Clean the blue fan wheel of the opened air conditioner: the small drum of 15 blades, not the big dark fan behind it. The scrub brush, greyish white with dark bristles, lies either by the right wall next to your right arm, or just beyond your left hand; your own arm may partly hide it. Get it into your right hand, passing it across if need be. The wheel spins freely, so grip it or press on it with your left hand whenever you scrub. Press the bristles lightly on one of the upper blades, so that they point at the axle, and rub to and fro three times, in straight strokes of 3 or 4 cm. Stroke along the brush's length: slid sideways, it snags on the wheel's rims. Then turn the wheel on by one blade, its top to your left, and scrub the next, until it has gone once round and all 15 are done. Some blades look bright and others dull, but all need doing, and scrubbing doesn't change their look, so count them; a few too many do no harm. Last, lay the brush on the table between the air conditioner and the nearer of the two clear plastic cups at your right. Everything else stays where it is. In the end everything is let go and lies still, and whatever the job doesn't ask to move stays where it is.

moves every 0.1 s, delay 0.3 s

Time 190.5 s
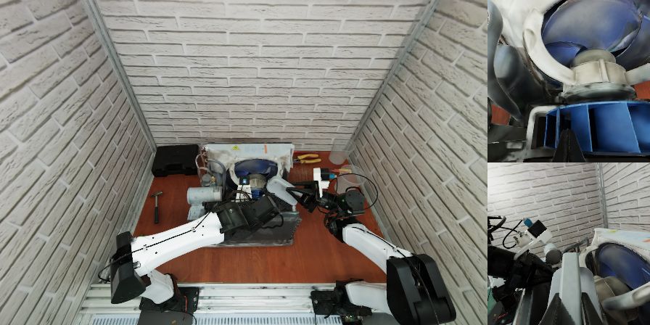C549 R539639345406484529525521594016 L502655342499560580600501500000

R499501494500497499490 L496491508507495500500
R499500495 L495489509508494500500
R499500496 L494487510509494500500
R500500497 L494486509509494500500
R500499498 L494487508508495500500
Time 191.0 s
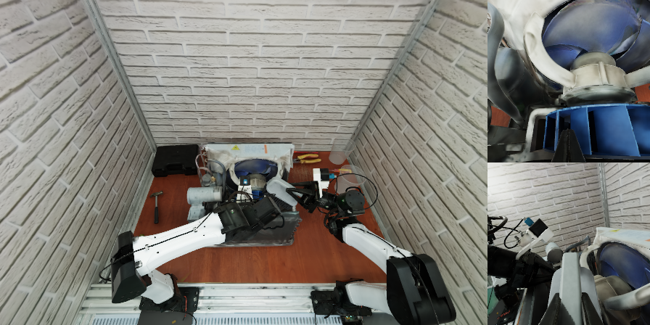C549 R539639344405485527524522595016 L502655343498557582600502502000

L494487507507495499500
L493487507507495499500
L493487507507495499500
L493487507507496499500
L493488506506496500500
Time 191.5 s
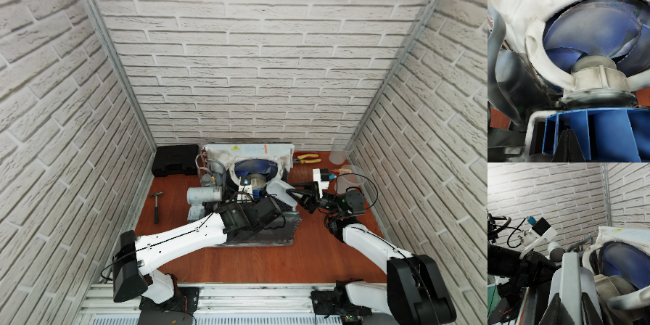C549 R538639343405485526523521595016 L502655344496556583600502503000

L494488505506496500500
L494488505505497500500
L495489504504497499500
L496491503503498499500
L498492501
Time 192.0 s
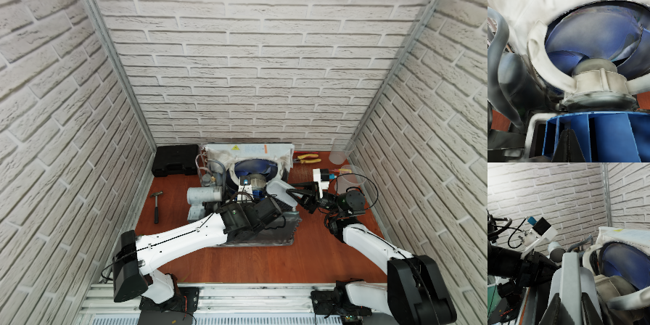C549 R538639343405485526523521595016 L502654344495553585600502505000

L499494500
L500494500
L500495500
L500495500
L500496500
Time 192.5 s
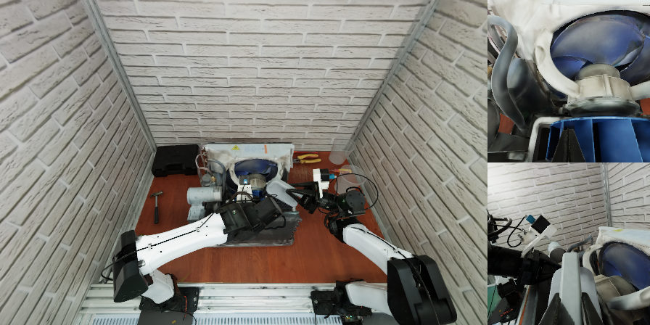C549 R538639343405485526523521595016 L501653345493551586600503506000

L500497500
L500498499
hold
hold
hold
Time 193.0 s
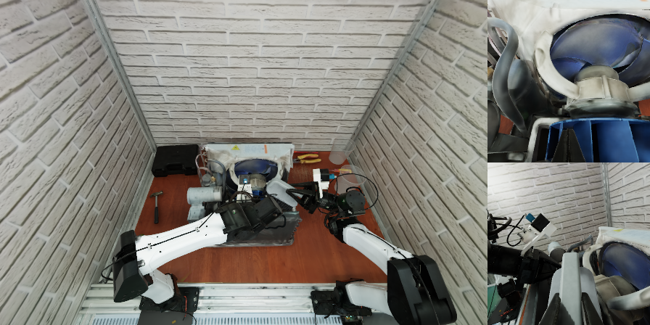C549 R538639343405485526523521595016 L501652345493551586600502506000

hold
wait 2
L513494502502506500500
L526486504506512501500
L534490501503517500500
L537496496499520500500
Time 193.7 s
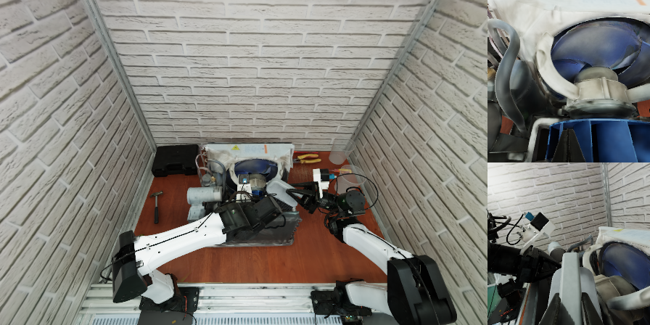C549 R538639343405485526523521595016 L501652345494550586600501506000

L529509490492518501500
L521519487487516501500
L513516489490511501500
L509512492493507502500
L500509495495502502500
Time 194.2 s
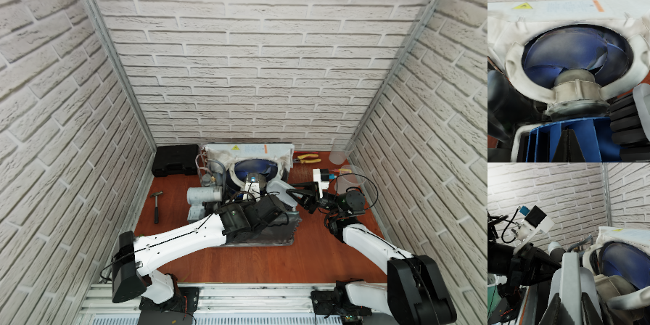C549 R538639343405485526523521595016 L510651345508552585600500490000

L494510496495498502500
L488514495494495502500
L483517494493493502500
R499502500 L481519493492493503500
R498504500 L480522492491493503500
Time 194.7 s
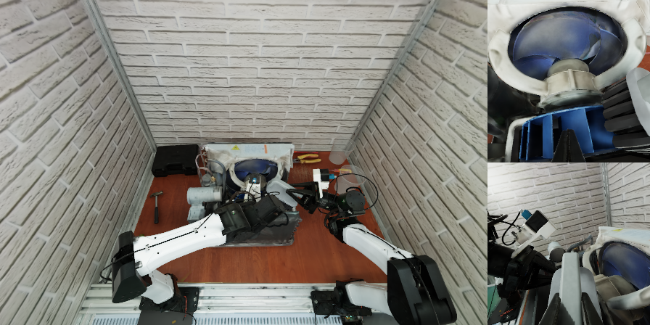C549 R539639343405485526523521595016 L510652343509556583599499489000

R495511500 L486520493492496504500
R492517501 L492518494493498504500
R493514501 L496516494494500503500
R494508501 L499515495495501503500
R490501502501498500490 L500514496495502502500
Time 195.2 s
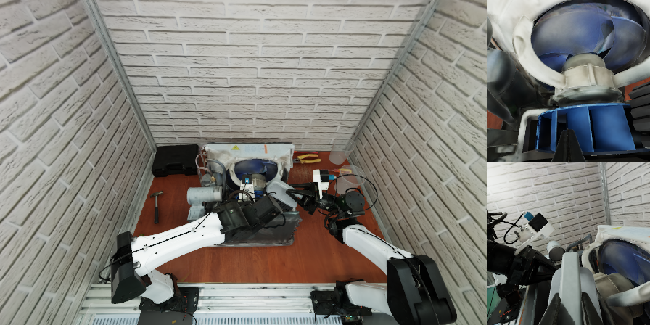C549 R538642344405485528524523594016 L504654342502558581600499498000

R483498504501496500490 L500513496495502503500
R478495506502495500490 L501513496495502503500
R475493507502494499490 L502513495496502502500
R475493507501494499490 L503511496497502501500
R475493507501494499490 L503510497497502501500
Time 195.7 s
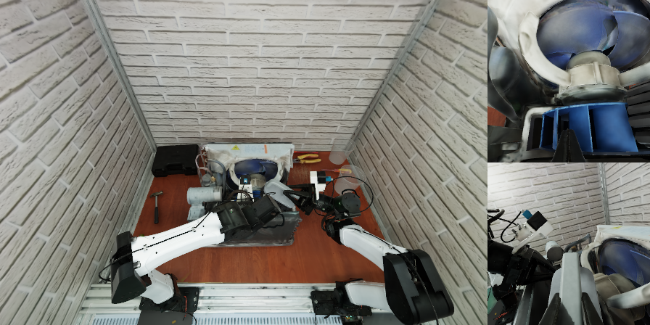C549 R535641344405483527523521595016 L503655342500560580600500500000

R488500505500497499490 L504509497497502500500
R501506502499500499490 L506508497497502500500
R511511498498502498490 L506508497497502500500
R516515496497502498490 L506508497497502500500
R519516493496502498490 L505507497497502500500
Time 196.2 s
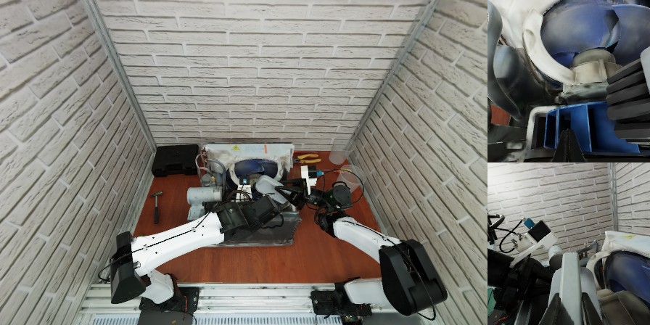C549 R529638346404483522519519596016 L502655342499560580600502500000

R518516491496501498490 L505507497497502500500
R504509493498498498490 L505507498497502500500
R491502496500494498490 L505507498497502500500
R481497500501492499490 L505507497497502500500
R476494503502492499490 L505508497497502500500
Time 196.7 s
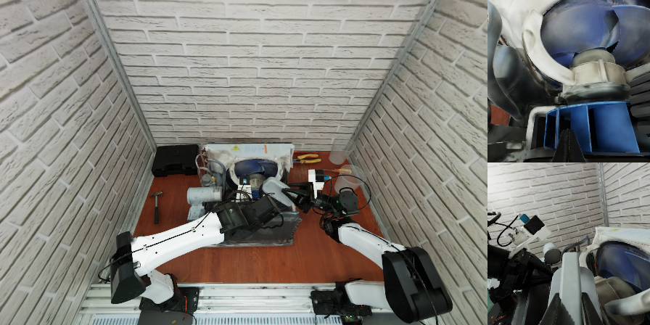C549 R537642345406484530526522594016 L502655342499559580600501500000

R473493504502492499490 L505507497497502500500
R474493504502493499490 L505507497497502500500
R488500502500496499490 L506507498497502500500
R501506500499499498490 L506507498497502500500
R511511498498501498490 L506507497497502500500
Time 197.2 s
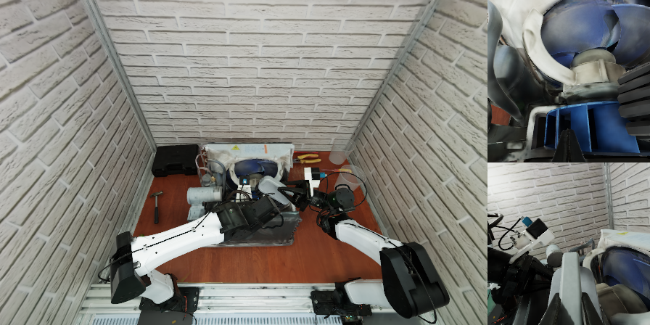C549 R530639346404482524520519596016 L502655342499560580600502500000

R516515495497501498490 L506507497497502500500
R519516492497501498490 L505507498497502500500
R518516489497500497490 L505507497497502500500
R504508492499497498490 L506507497497502500500
R490502495500494498490 L505507497497502500500
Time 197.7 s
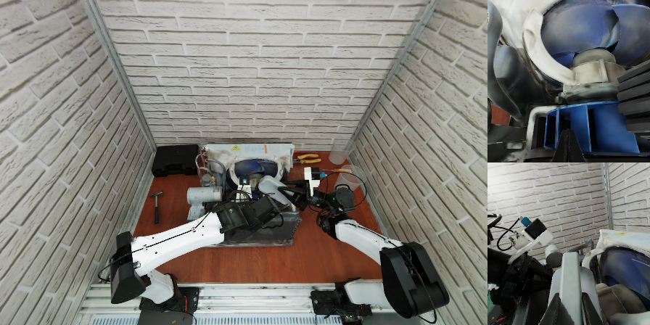C549 R534641346405483528524521595016 L502655342499560580600502500000

R481496500501493499490 L505507497497502500500
R475493502502492499490 L505507498497502500500
R473492504502492499490 L505507498497502500500
R474493506501493499490 L505507497497502500500
R488500503500496499490 L506507498497502500500
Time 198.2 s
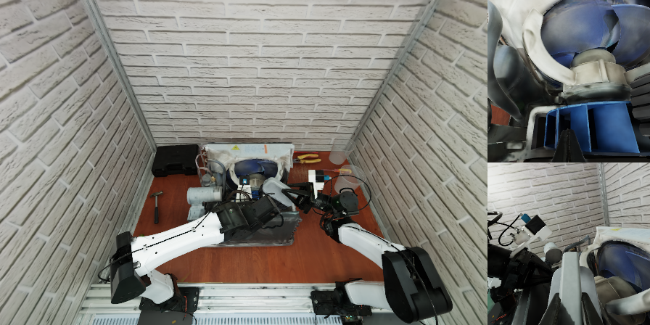C549 R534641345405483526523521595016 L502655342499560580600502500000

R501506501499499498490 L506507497497502500500
R511511498498501498490 L505507498497502500500
R516515495497502498490 L505507498497502500500
R519516492497502498490 L505507498497502500500
R518515489497501498490 L505507497497502500500
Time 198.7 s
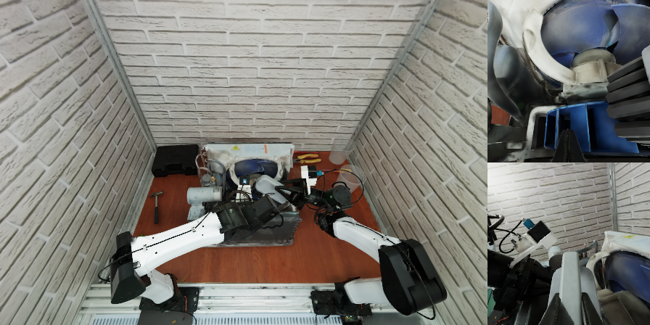C549 R530639346404483523520519596016 L502655342499560580600502500000

R515502490498499498490 L505507497497502500500
R512492492499497498490 L505507498497502500500
R507486494500496498490 L505507498497502500500
R502489495500495498490 L504506498498501500500
R498493496501495499490 L504505499499500500500
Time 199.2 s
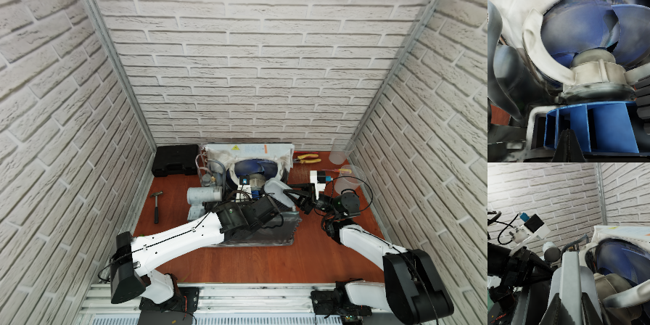C549 R538642345406484530527522594016 L502655342499560580600501500000

R498494497501496499490 L502501502502499500500
R498495497501497499490 L500497504504497500500
R498495498502497499490 L499495506506496501500
R498494497502497499490 L498492507507496500500
R498493497503497499490 L497490509509495501500
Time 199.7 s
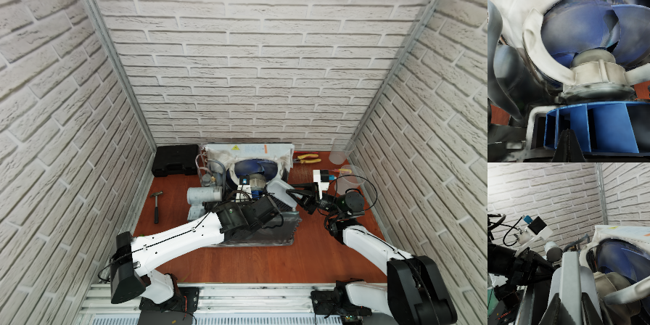C549 R539641344406485530526524594016 L502655342499560580600501500000

R498493497503497500490 L496488510510494501500
R499493497503497500490 L495486511511493501500
R499494498503498500490 L494485511510493501500
R499496499 L494486511509494500500
L494486510509494500500
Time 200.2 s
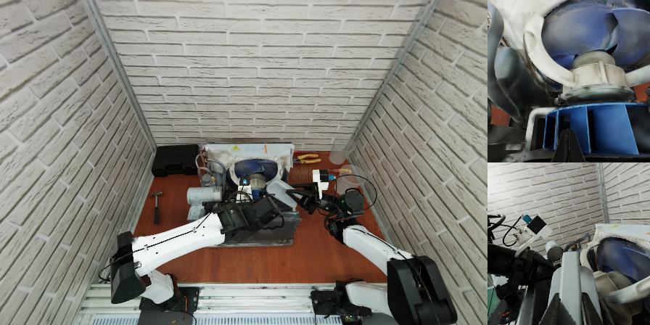C549 R539640344405486528524524594016 L502655343498558582600501501000

L494487509508495500500
L494487509508495500500
L494487509508495500500
L494487509508495500500
L494487508507495501500
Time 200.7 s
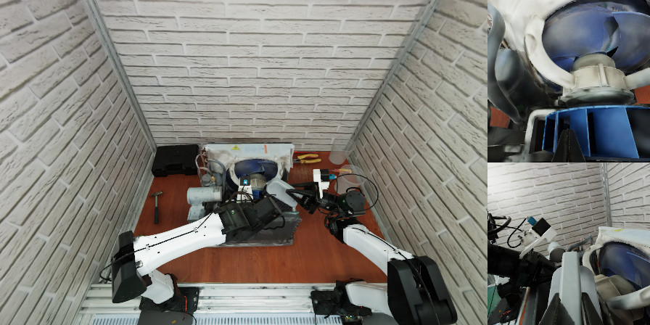C549 R539639343405485526523521595016 L502655343498556583600501502000

R500501502 L493488507507495501500
L492489506506496502500
L493489504505497501500
L494489503504497501500
L495491502503498500500
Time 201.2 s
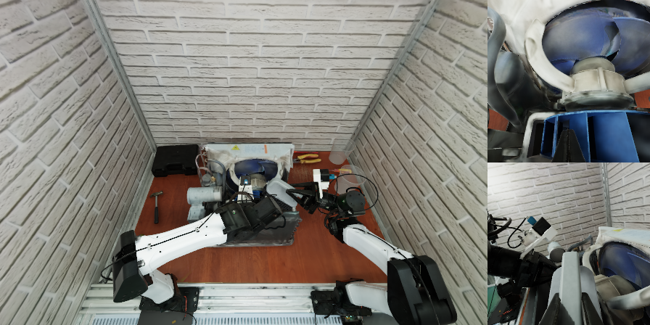C549 R538639343405485526523521595016 L502654344496554584600501504000

L496493501
L498494500
L499495500
L499495500
L499496500
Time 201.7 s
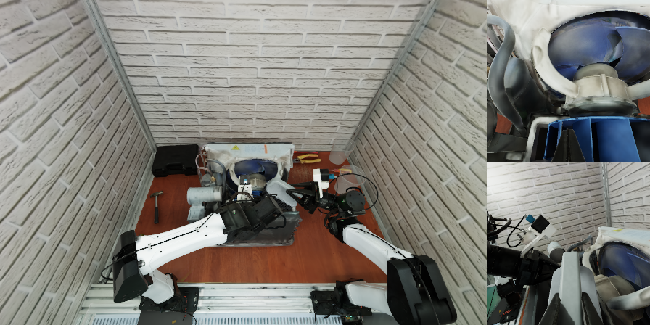C549 R538639343405485526523521595016 L501653345494551586600502506000

L499497499
L498498499
L499499499
hold
hold
